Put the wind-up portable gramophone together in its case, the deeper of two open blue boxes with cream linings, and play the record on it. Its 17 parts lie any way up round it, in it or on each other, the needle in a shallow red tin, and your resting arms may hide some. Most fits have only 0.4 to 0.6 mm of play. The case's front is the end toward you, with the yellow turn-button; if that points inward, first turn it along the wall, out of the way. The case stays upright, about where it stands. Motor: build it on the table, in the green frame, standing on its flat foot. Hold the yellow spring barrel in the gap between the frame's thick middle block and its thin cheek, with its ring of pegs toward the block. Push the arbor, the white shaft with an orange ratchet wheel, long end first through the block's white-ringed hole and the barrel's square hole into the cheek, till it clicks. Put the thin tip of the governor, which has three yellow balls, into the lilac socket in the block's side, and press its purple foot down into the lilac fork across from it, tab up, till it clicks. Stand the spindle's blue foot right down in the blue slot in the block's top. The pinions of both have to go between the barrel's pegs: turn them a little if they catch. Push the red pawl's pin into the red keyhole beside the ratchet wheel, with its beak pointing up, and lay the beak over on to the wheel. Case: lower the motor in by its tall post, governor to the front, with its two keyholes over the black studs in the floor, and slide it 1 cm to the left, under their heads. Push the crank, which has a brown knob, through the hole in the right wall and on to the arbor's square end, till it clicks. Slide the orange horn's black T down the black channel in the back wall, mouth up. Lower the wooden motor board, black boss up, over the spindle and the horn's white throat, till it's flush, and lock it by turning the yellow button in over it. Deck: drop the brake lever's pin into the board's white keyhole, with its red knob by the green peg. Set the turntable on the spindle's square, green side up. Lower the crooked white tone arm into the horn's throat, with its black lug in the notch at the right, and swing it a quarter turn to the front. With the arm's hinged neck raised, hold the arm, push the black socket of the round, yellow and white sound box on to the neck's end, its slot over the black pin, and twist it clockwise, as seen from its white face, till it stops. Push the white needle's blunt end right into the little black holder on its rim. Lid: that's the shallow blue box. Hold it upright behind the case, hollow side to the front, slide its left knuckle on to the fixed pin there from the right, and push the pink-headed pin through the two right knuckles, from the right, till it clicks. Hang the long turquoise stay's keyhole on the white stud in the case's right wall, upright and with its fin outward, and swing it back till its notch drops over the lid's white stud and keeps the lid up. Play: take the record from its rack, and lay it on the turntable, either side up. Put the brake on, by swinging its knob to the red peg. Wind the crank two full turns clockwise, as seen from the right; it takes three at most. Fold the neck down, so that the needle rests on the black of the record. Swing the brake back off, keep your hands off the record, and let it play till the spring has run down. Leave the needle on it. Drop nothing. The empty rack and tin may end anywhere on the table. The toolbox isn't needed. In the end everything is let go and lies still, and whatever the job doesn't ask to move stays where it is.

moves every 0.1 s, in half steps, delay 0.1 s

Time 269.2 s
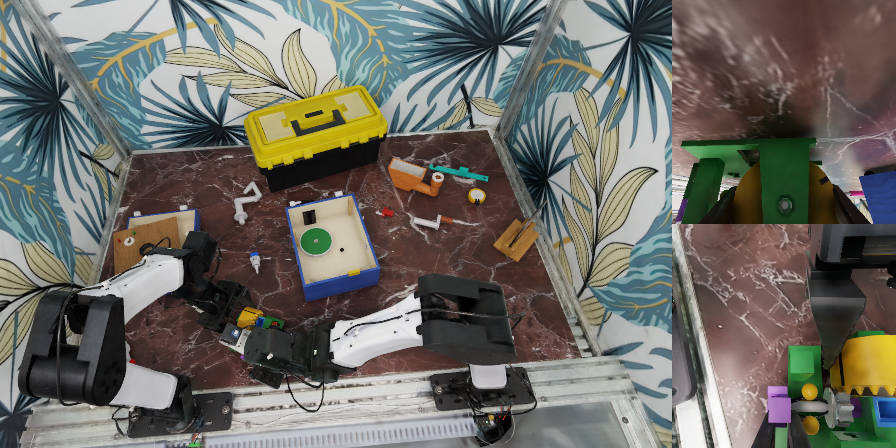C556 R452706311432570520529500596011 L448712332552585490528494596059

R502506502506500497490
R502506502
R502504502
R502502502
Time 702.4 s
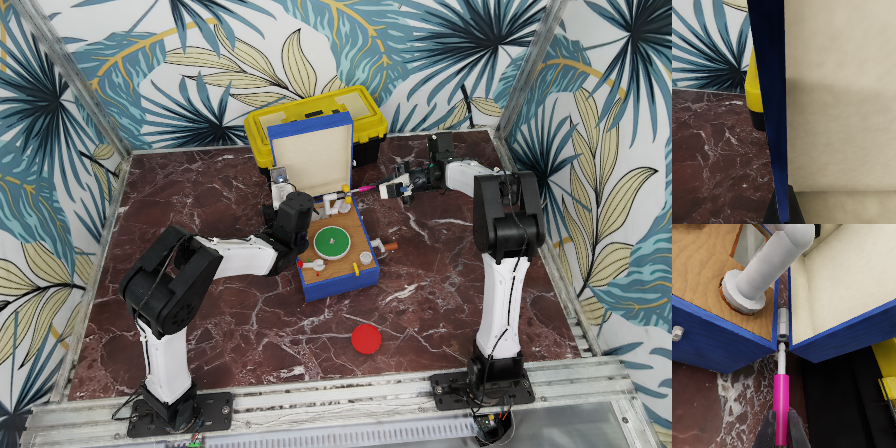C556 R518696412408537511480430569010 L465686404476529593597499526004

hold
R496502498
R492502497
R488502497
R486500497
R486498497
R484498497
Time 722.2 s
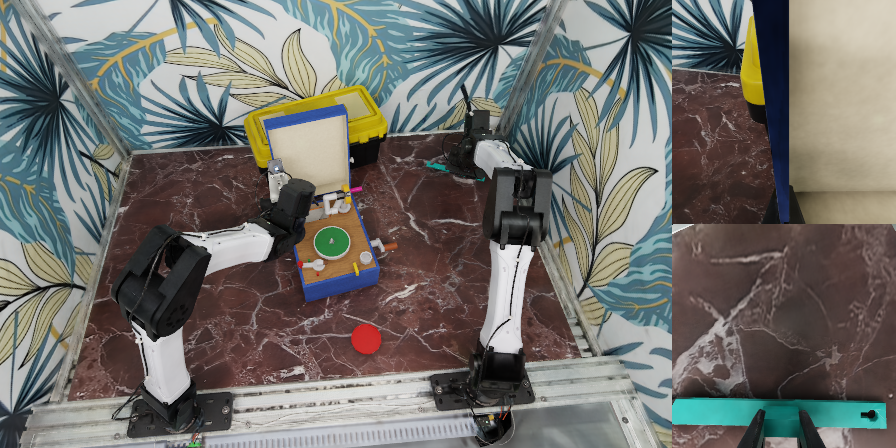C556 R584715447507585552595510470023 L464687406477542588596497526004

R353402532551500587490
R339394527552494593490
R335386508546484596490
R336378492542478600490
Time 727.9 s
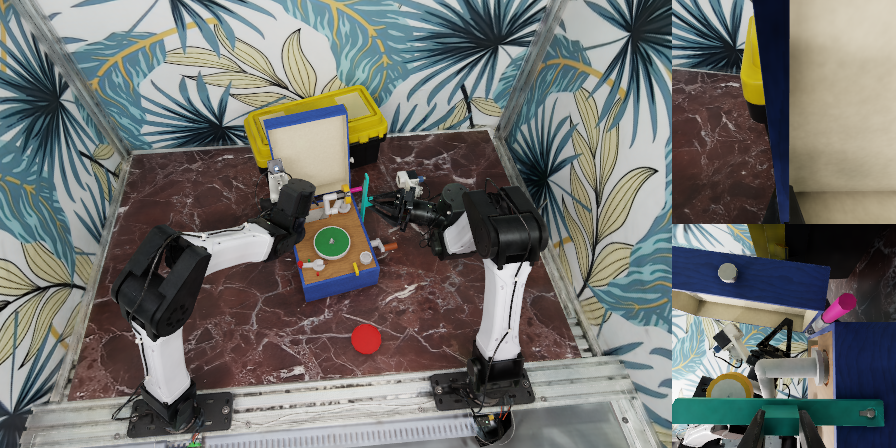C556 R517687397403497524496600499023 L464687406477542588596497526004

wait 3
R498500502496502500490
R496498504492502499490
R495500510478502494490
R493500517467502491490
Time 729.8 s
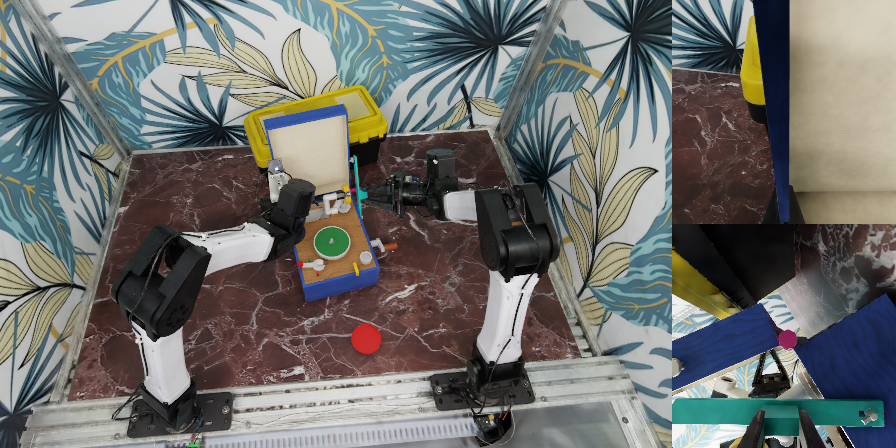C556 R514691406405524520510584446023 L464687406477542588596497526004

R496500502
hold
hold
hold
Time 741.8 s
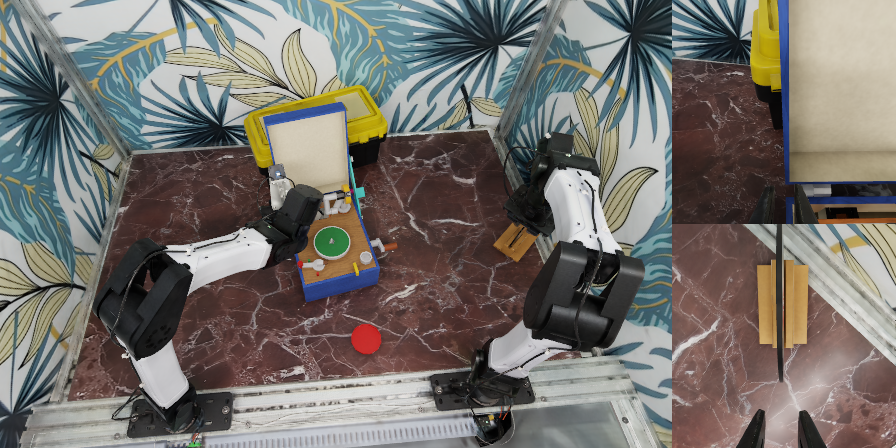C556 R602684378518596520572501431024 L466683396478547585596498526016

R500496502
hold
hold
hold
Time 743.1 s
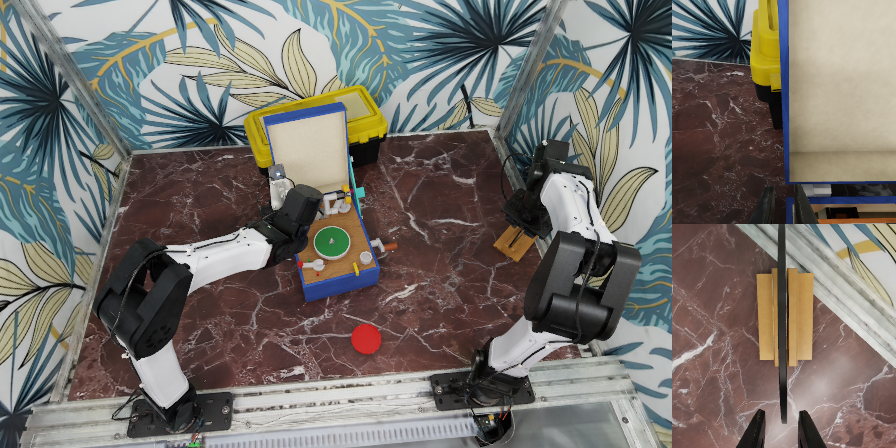C556 R604691381518596521572502430024 L466683396478547585596498526015

R502528496
R502528496
R502532496
R502532496
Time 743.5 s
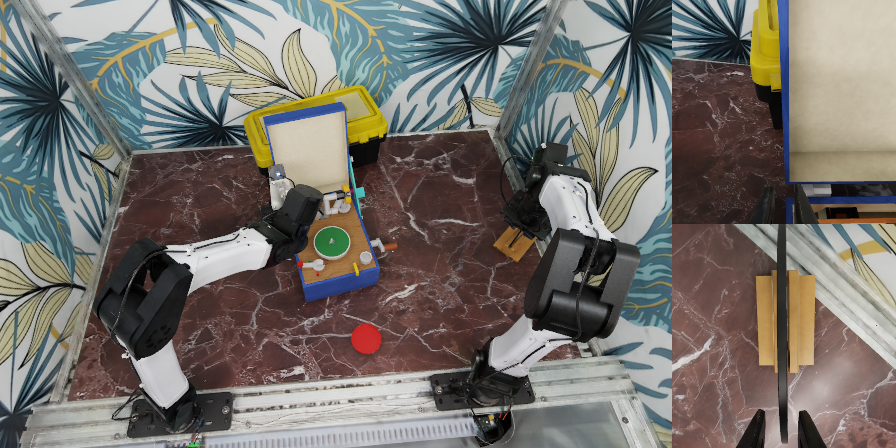C556 R604693382518596522572502430024 L466683396478547585596498526015

R500526494
R499520492
R499516492
R499516492
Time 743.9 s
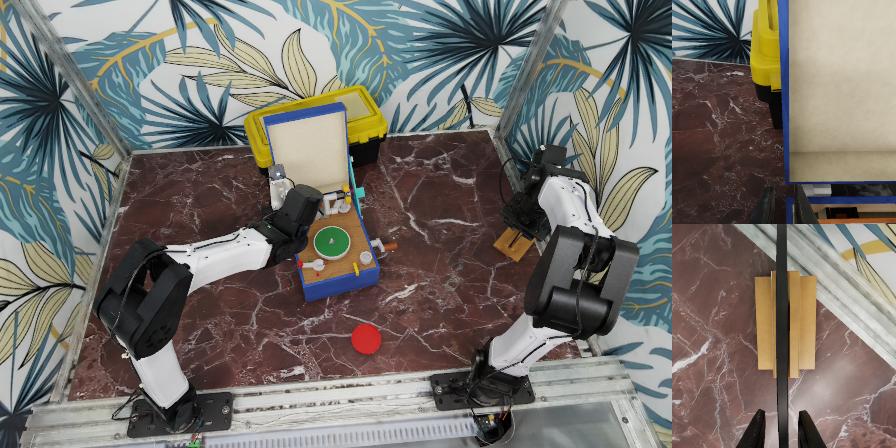C556 R605695382518596522572502430024 L466683396478547585596498526015

R497516490
R499514492
R499510494
hold
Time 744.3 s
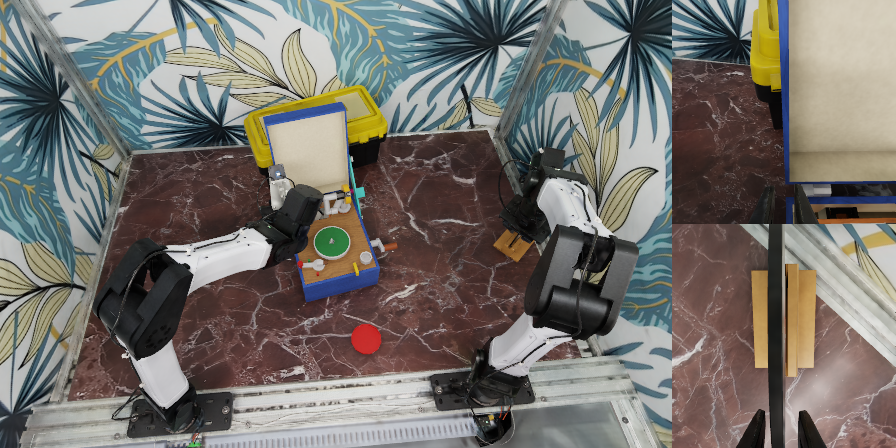C556 R605697381518596521572502431024 L466683396478547585596498526015

hold
hold
hold
R500500500500500500483
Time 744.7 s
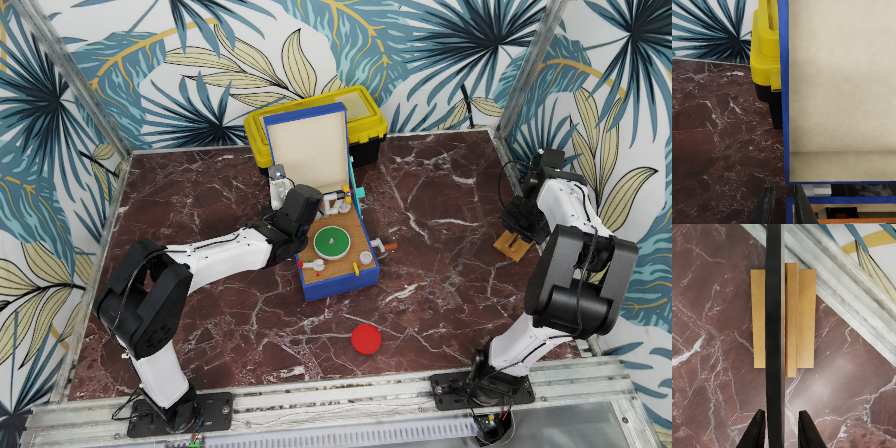C556 R605697381518596521572501431024 L466683396478547585596498526015

R500500500500500500483
R500500500500500500493
hold
hold
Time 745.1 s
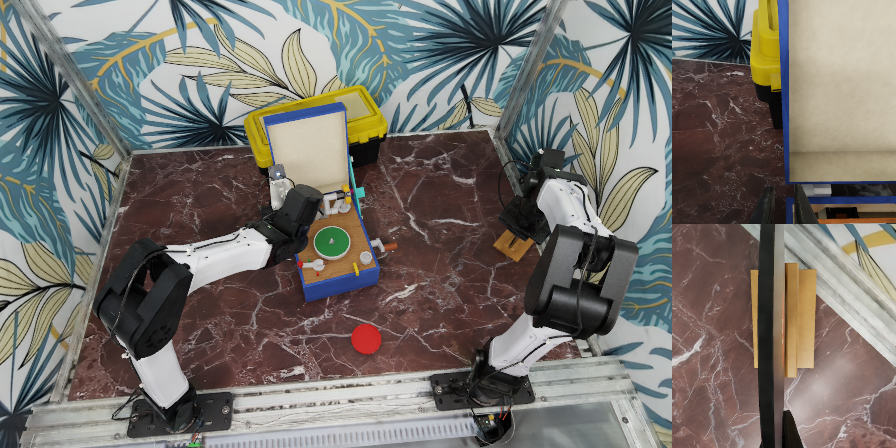C556 R605697381518596521572501431003 L466683396478547585596498526015

hold
R500500500498500500496
hold
hold
hold
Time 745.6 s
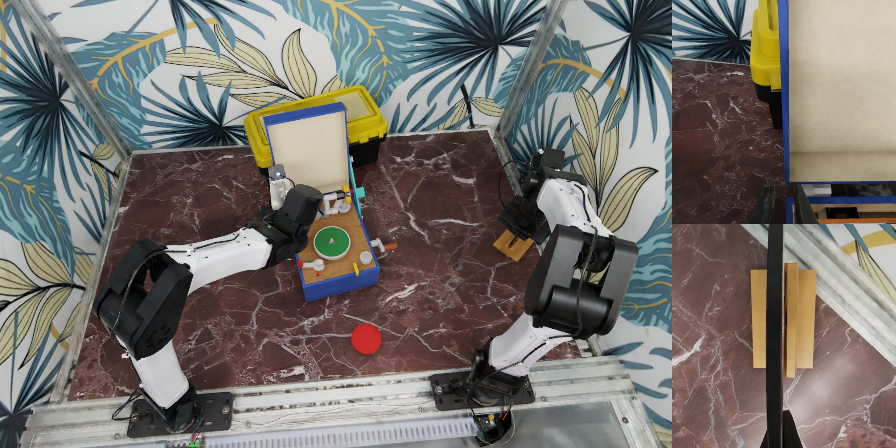C556 R605697381518596521572501431003 L466683396478547585596498526015

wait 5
R500482500 L519474510498514498500
R500464500 L539446519496526496500
R473438508511504511498 L568408528499550492500
R448416518526506522498 L590370534503566488500
R405418528541512542498 L596372528511580489500
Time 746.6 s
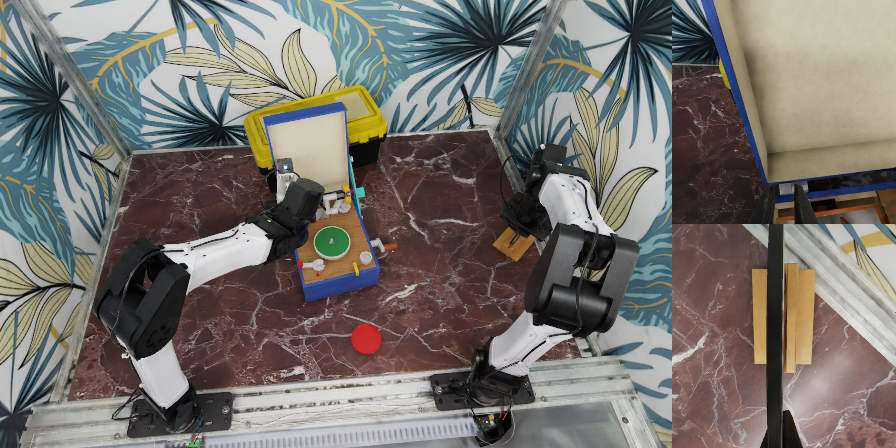C556 R604694381516597519572502430003 L473680398490551585599498512015

R368416537555514557498 L599380520517586489500
R340416539560512571498 L601400510525590492500
R331422530557510583498 L606406507531590493500
R334418518549508590498 L604396499541590491507
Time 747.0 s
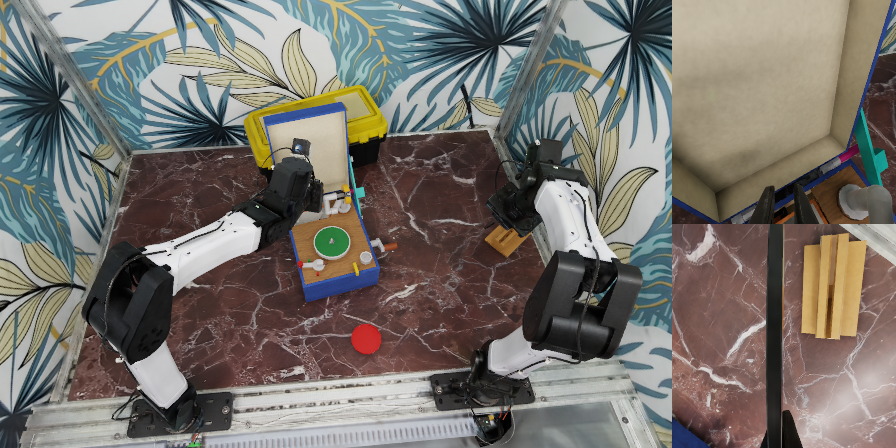C556 R587685384494592538563533430003 L485671401525551583596495474015

R333408510546502594498 L597392492549588490507
R334394492540494596498 L588390481557586491500
R335386476534486597498 L579394470561584493500
R341380453526476596498 L568404457565582495500
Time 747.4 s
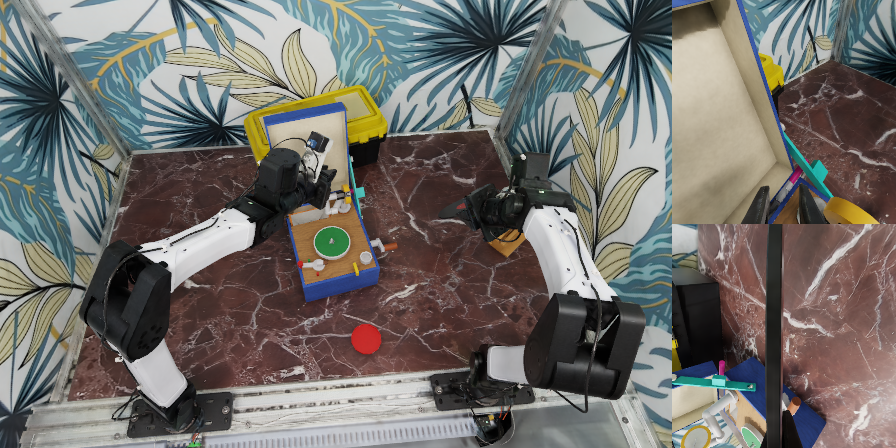C556 R564678382459575553539566436003 L497663400558537573578500438022

R347380433520468598498 L560410449569580496500
R359382408510458593498 L547416442573576496500
R369382389504450591498 L540422435575574496500
R400396397504452573498 L528436428577570496500
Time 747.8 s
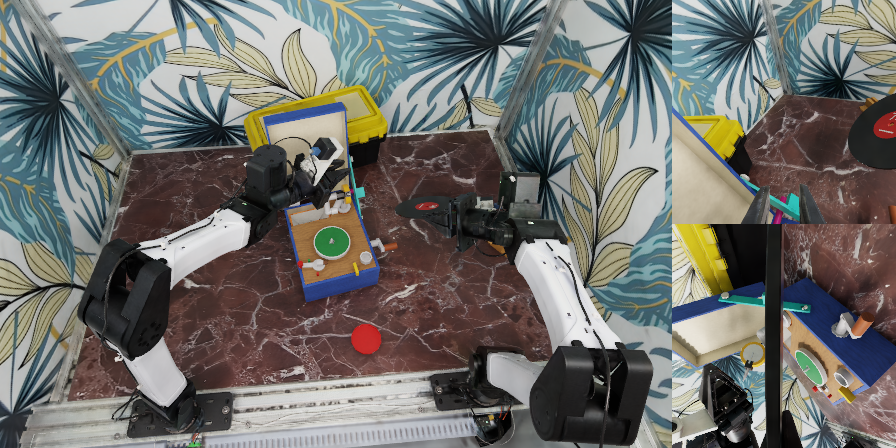C556 R542667372426547549513580442003 L504654393582519554551520416022

R427412410503458556498 L522448424579568497500
R457432442507470537498 L513472421581566497500
R473450464508480523498 L507488418583566497500
R484464479511486513498 L497526415583564495500
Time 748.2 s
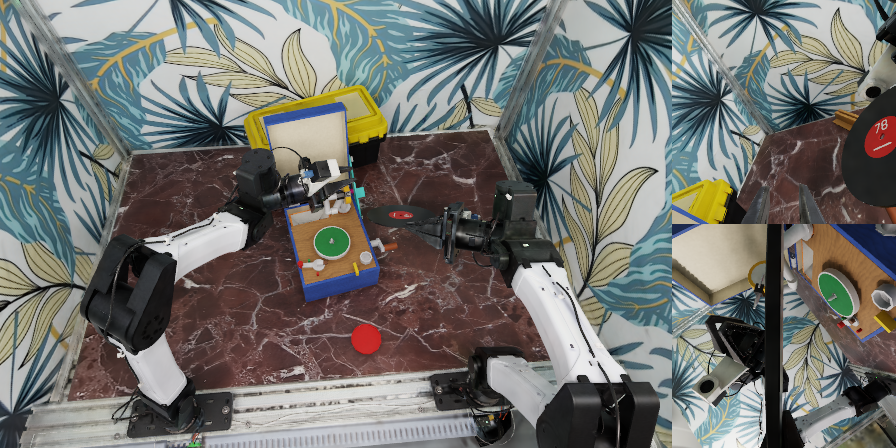C556 R532659362410527535501580440003 L507652384595505530524547415022

R487470483511490509498 L489554411585564493500
R489474483513490507498 L485556418573552494500
R491476483513492507498 L482540428563542493500
R493478485512494505498 L486500451549528492500
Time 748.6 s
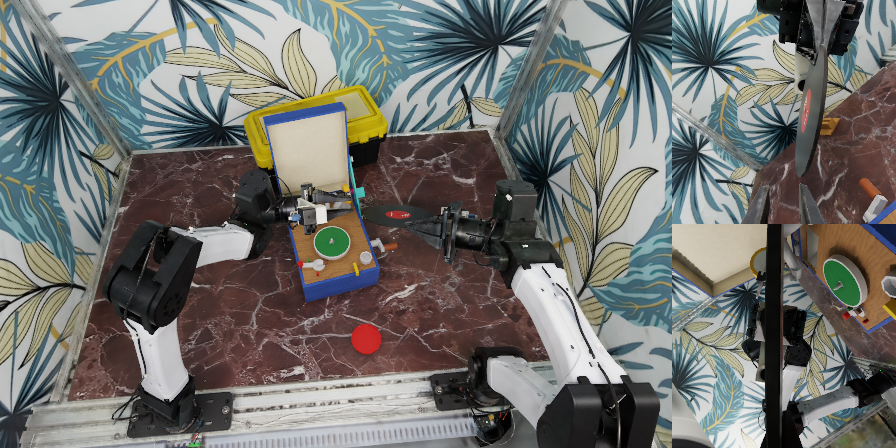C556 R531657361409524533499581441003 L505665373600500503503570429022

R495484492508496503498 L490480471535518491500
R496492498 L493480485523510494500
L495488494512506497500
L494492498506502499500
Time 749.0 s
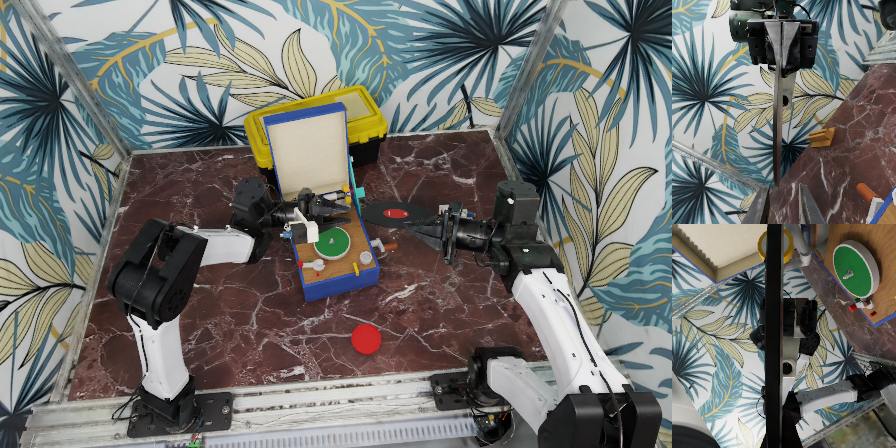C556 R530655359407520531499583444003 L504665368600497493499580441022

L494494500
L496494502
L498494502
L500496500
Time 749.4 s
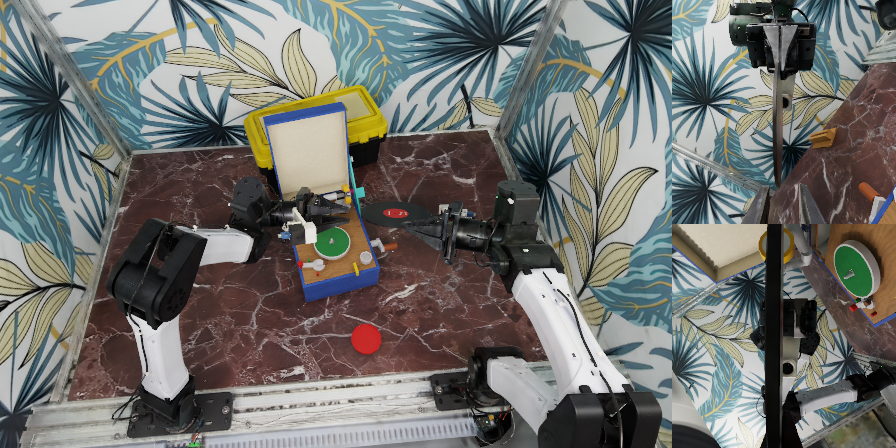C556 R530655359407520531499583444003 L504664368600496493499582442022

hold
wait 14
L516494503
L530490504
L538488505
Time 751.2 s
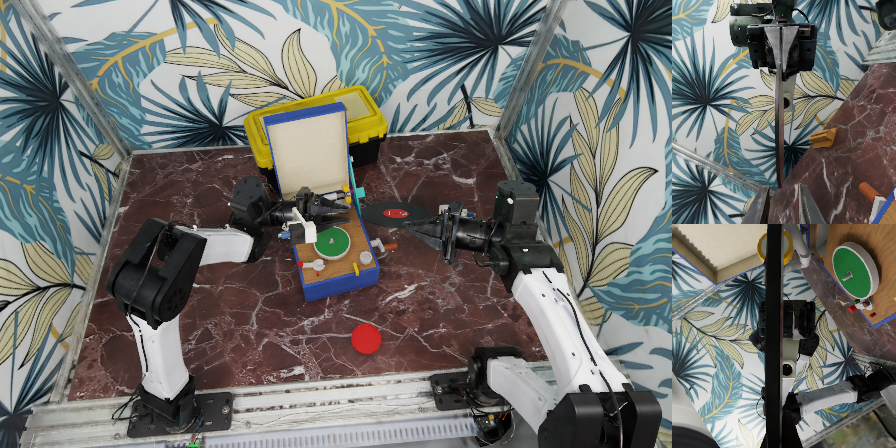C556 R530655360407521532499583444003 L504664369600496493499582442022

L536496501498500502500
L532506501
L528510502
L526510502
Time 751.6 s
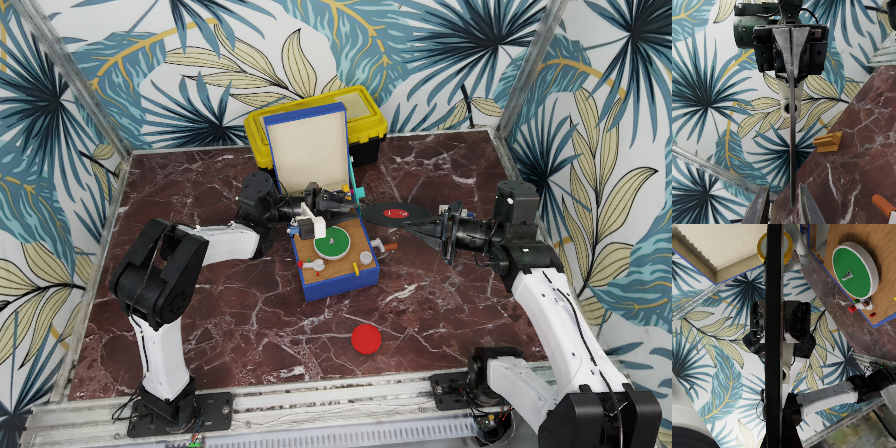C556 R530655360407521532499583444003 L508661369600496493499581442022

L522512500
L522514500
L524514500
L526514500
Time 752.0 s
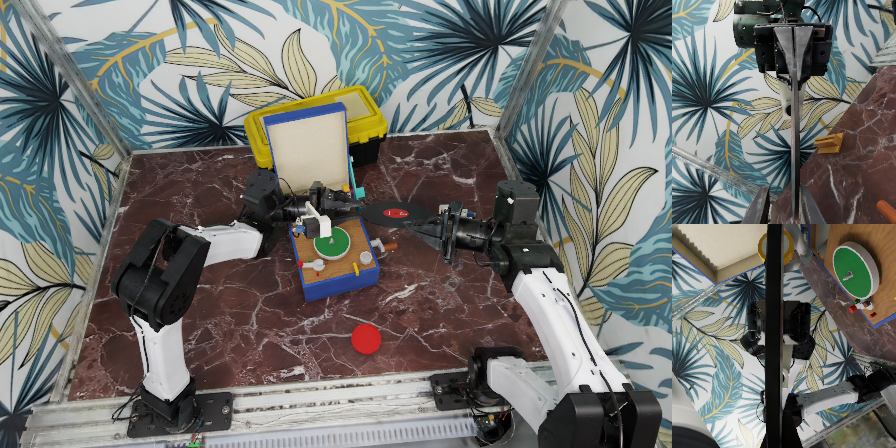C556 R530655360407521532499583444003 L511660369600496493499581442022

L522516500
L514518501
L510520503
L510520503
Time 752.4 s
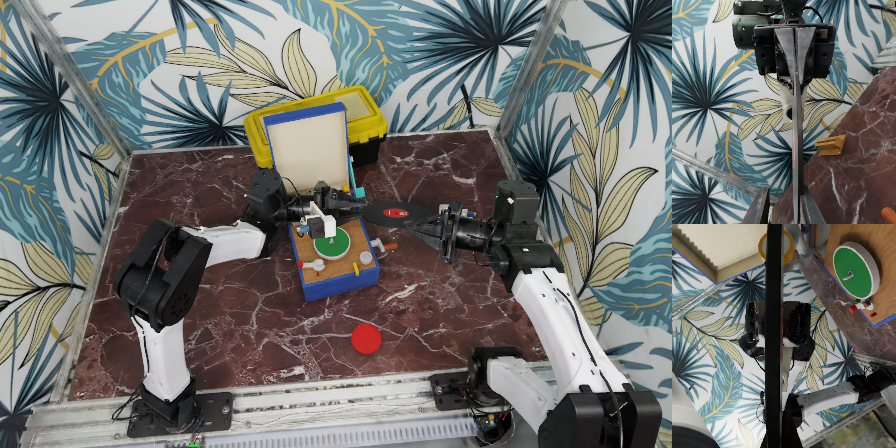C556 R530655360407521532499583444003 L513660369600496493499581442022

L510520503
L508520503
L508516501
L506508499
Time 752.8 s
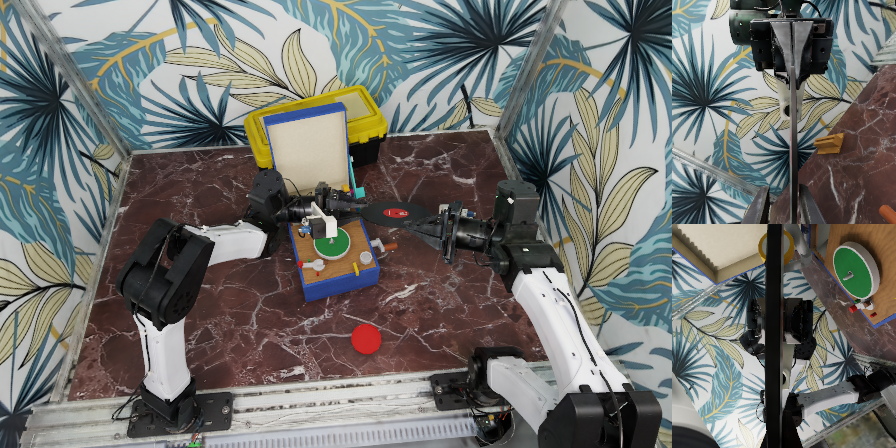C556 R530655360407521532499583444003 L513662370600497494499581441022

L502502498
hold
hold
hold
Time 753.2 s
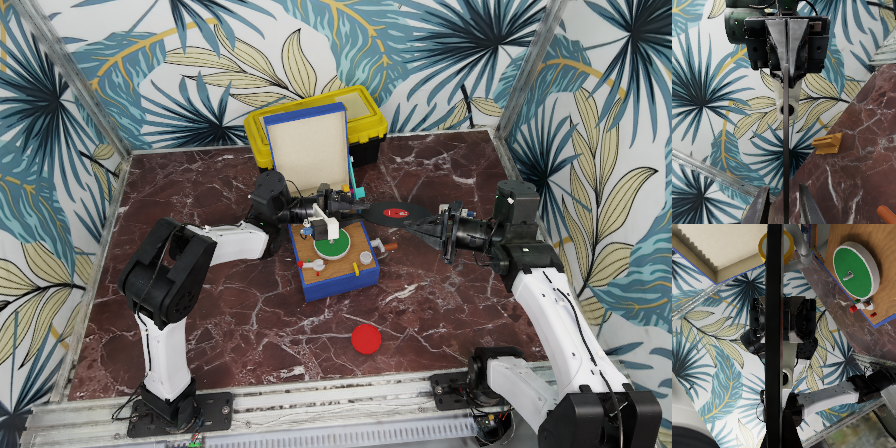C556 R530655360407521532499583444003 L514662369600497493498581442022

L500500500500500500485
L500500500500500500485
L500500500500500500493
hold
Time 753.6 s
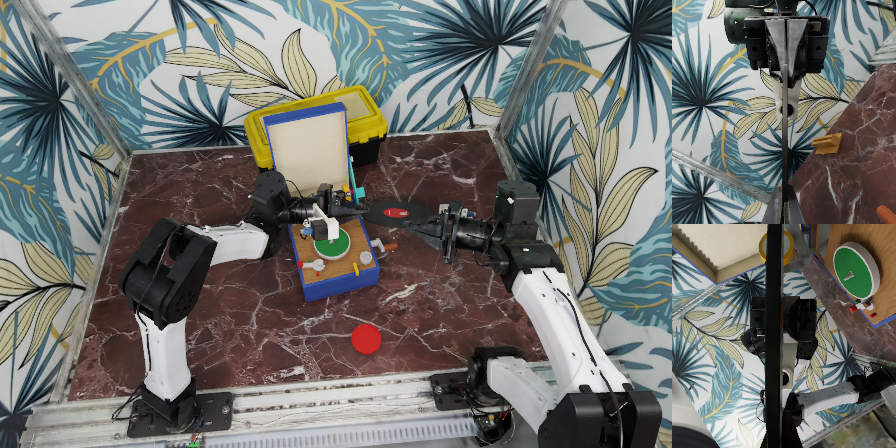C556 R530655360408521532499583444003 L514662369600497493498581442004

hold
hold
L500498500500500500496
hold
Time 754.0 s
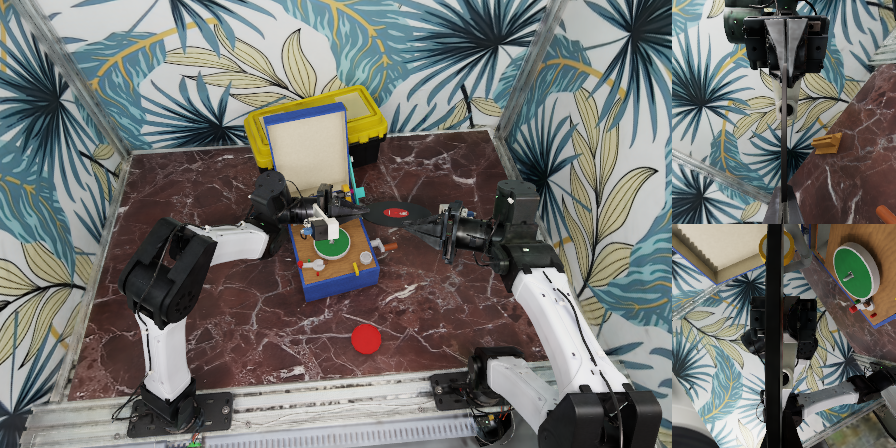C556 R530655360408521532499583444003 L514663369600497493498581442003

hold
hold
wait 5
R500500498500500500514
R500500500500500500514
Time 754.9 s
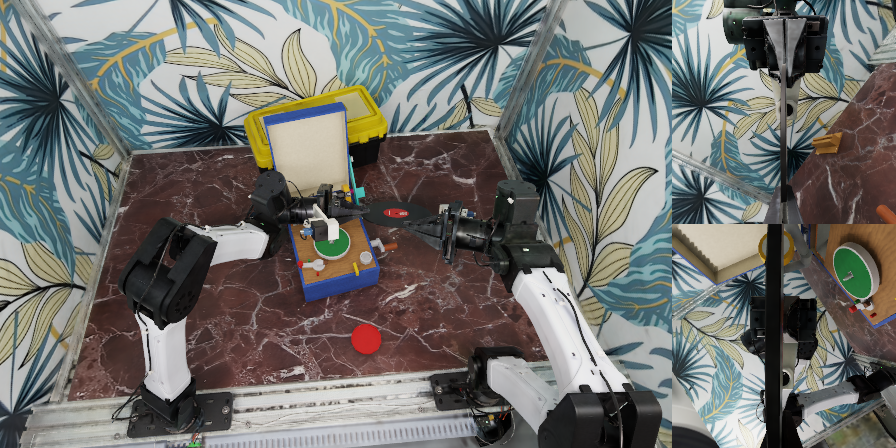C556 R530655360408521532499583444004 L514663369600497493498581442003

R500500500500500500511
hold
hold
hold
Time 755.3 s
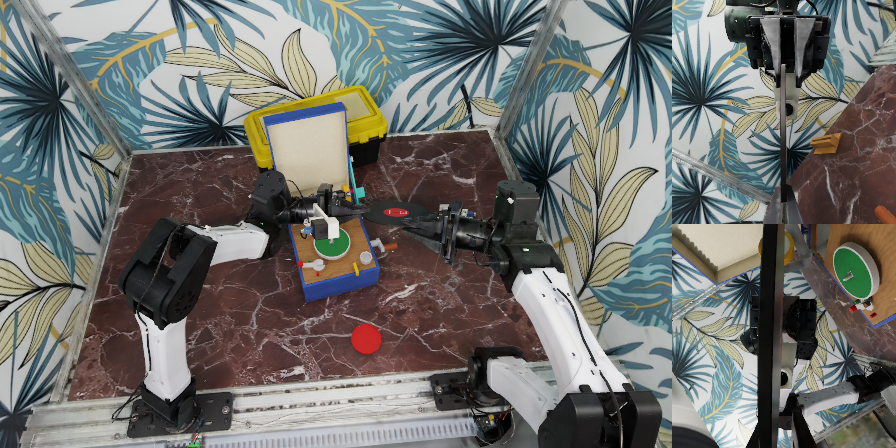C556 R530655360408521532499583444016 L514663369600497493498580440003

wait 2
R512498495
R525496492
R535492487
R537490487
R529494484
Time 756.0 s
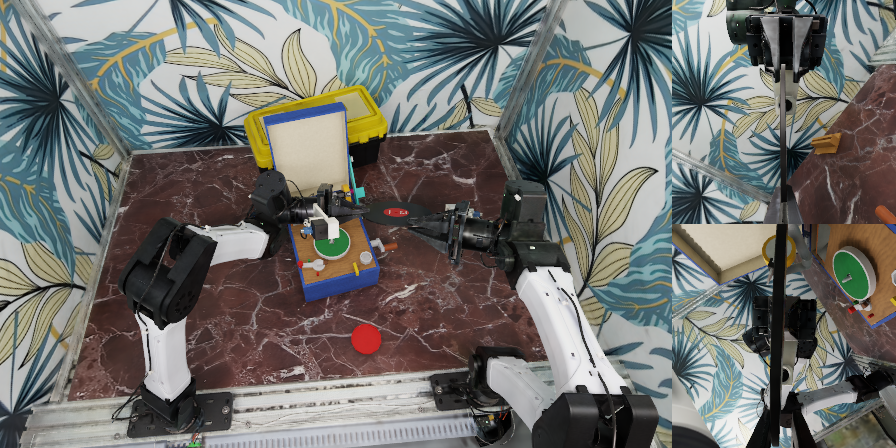C556 R534654359408521533499584445016 L514663369600497493498581441003

R521500484496496502500
R519502484496496502500
R515502485
R515500487
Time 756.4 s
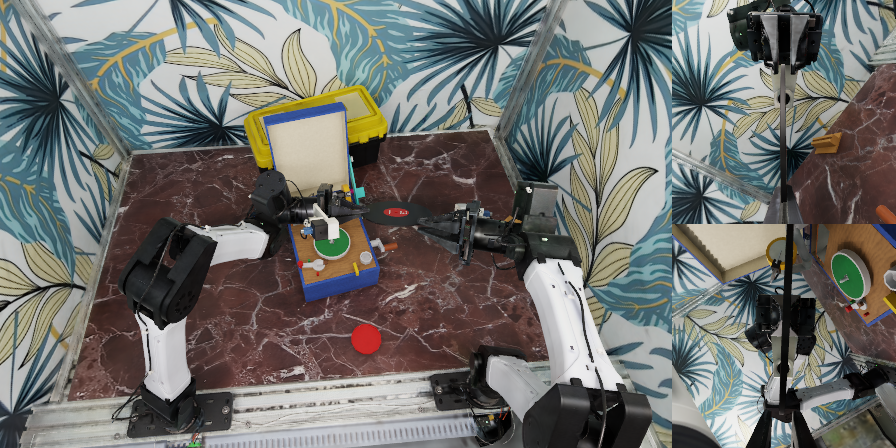C556 R537653358408521533500584446016 L514663369600497493498581441003

R515498485
R517496487
R511498489496498504500
R505500488494498503500
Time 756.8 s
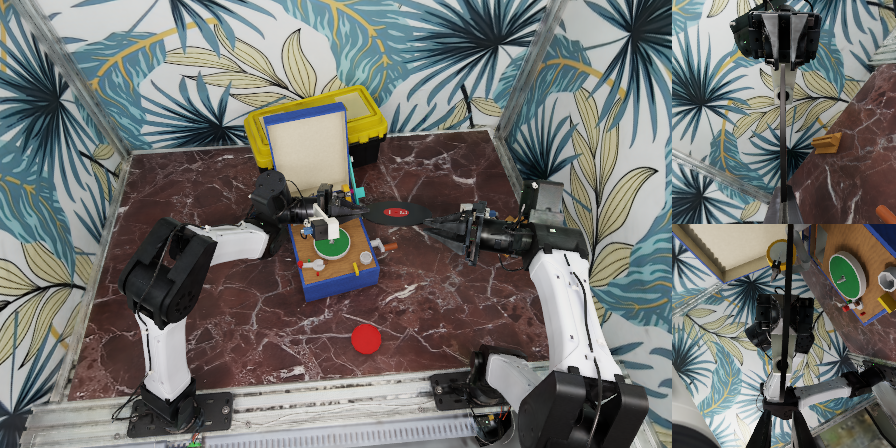C556 R540652358408521532501584446016 L514663369600497493498581441003

R503500488494498503500
R503498492496500504500
R502496494496502504500
R502496496496502504500
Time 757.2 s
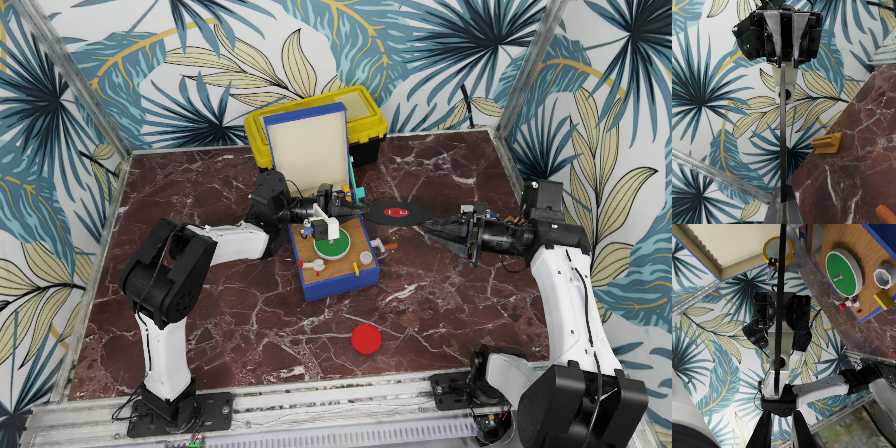C556 R540653357407522531502584446016 L514663369600497493498581441003

R502498496496502504500
R502498496496500504500
R500498496
hold
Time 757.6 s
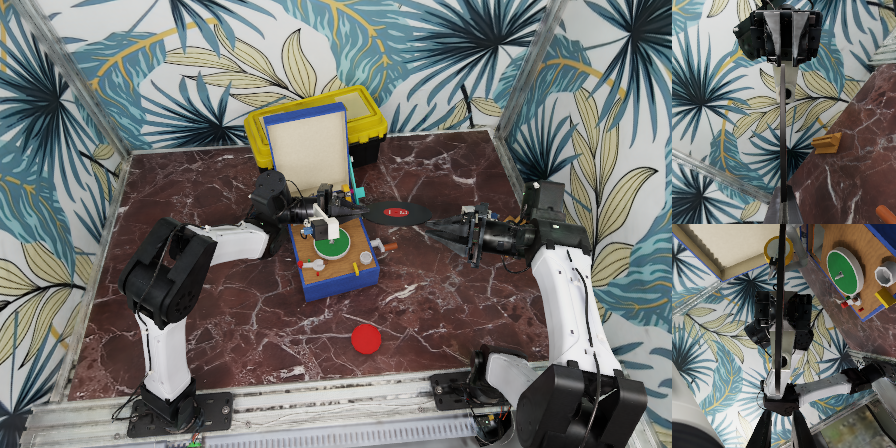C556 R540653357407521531500583445016 L514663369600497493498581441003

hold
hold
hold
L470508494516496499498
L443518489532492501498
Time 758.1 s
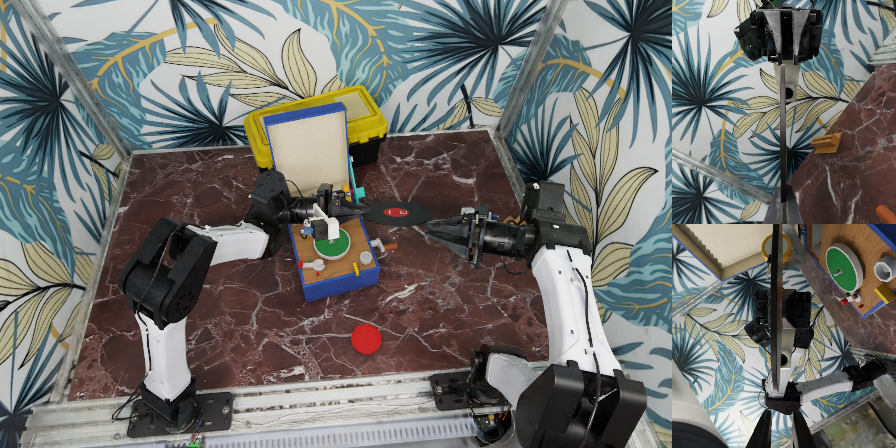C556 R540652356407520531500583444016 L514663369600497493498581442003

R492506505509494487500 L402534470556488503498
R483512507516488475500 L373536461576482502498
R471522510528476458500 L366546445590484503498
R463534509537468445500 L375558433596486506498
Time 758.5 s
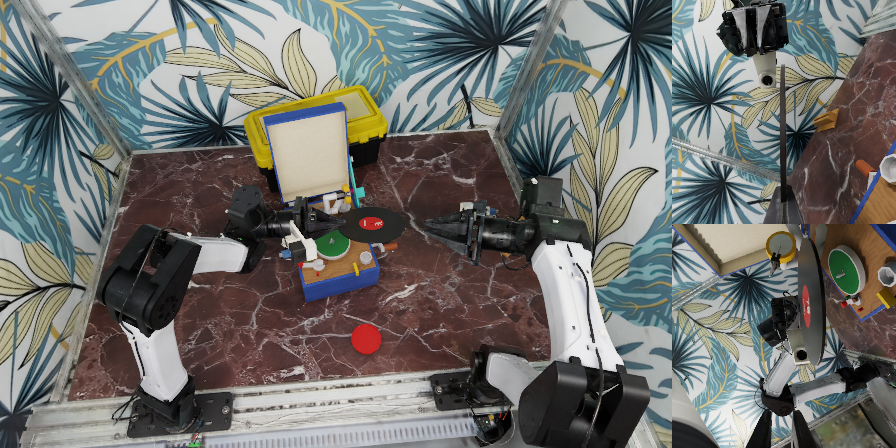C556 R539651357407523528506586449016 L499670365600501502500592460003

R463542509541462437500 L418580451576494504498
R469548507546460436500 L454594472554498502498
R474550504548458436500 L477574508534502501498
R478552502549456436500 L480558528518502501498
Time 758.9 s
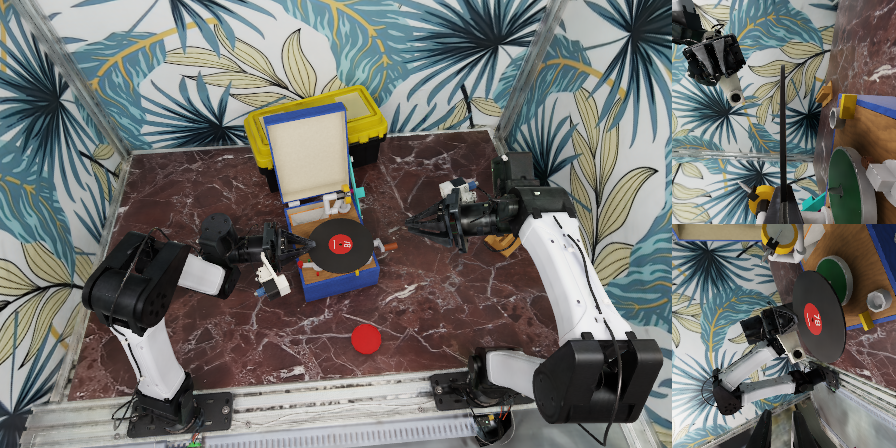C556 R531653358411542515537589473016 L486683360600501508499600492003

R480548500549452436500 L476526544512502499498
R482546502549450438500 L478514552510502499499
R486544503549446440500 L481520539
R488544501549444442500 L484524525
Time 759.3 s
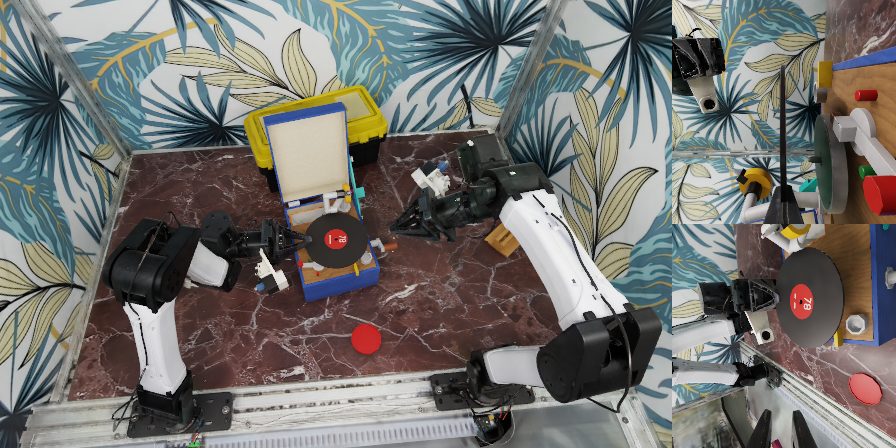C556 R524656358422562506562578509016 L483687367600500508500600501003

R490540501549442444500 L489522511494502501498
R490536501547442444500 L494520503494502501498
R490532503547440446500 L494520501492502501498
R492530503547438446500 L494520501492502501498
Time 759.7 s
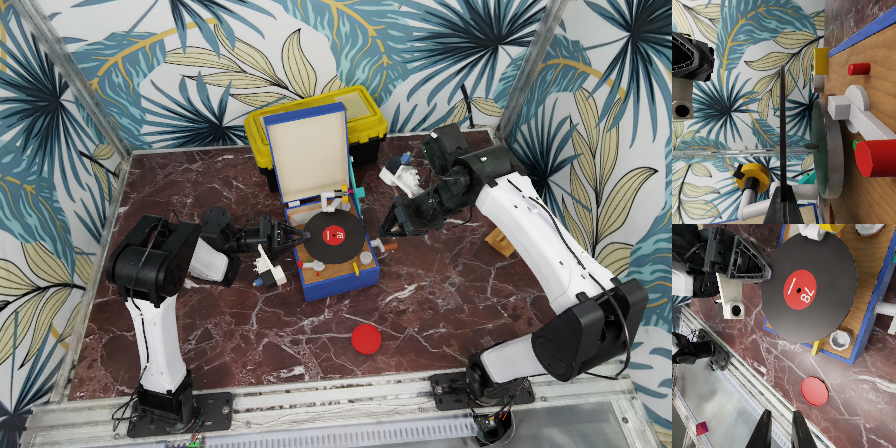C556 R518659357437578501569556547016 L482687369600500507500600502003

R500528504538450455500 L494518501492502501498
R506524504531460462500 L494518501492500501498
R512522505518478471500 L494516501492500501498
R512518505512488481500 L498512500494500501498
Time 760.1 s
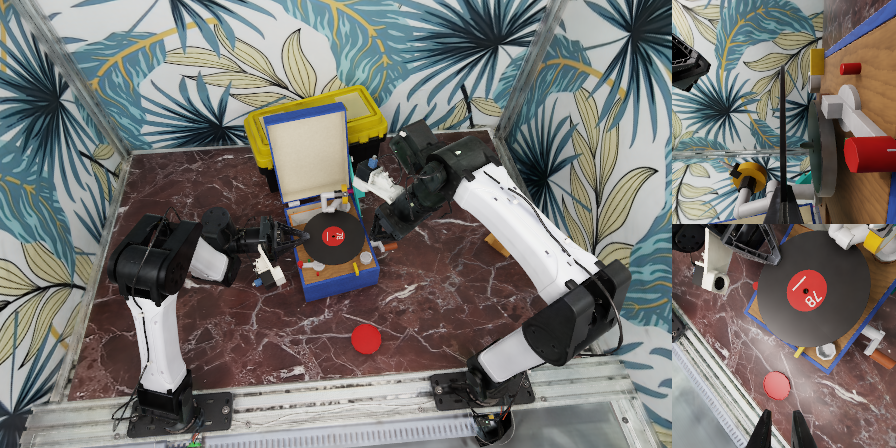C556 R515660357451587501560533572016 L482688369600500507500600501003

R512516503505496486500 L498506500
R510514503503500488500 L500504498
R508514503501500490500
R506512502501502490500
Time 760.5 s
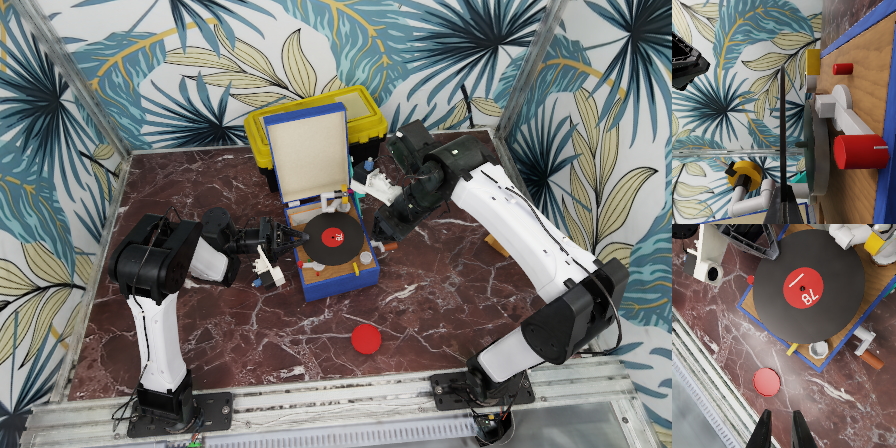C556 R516661357454589502559529576016 L482689369600501507500600499003

R504510500501500492500
R502508500
R502504500
hold
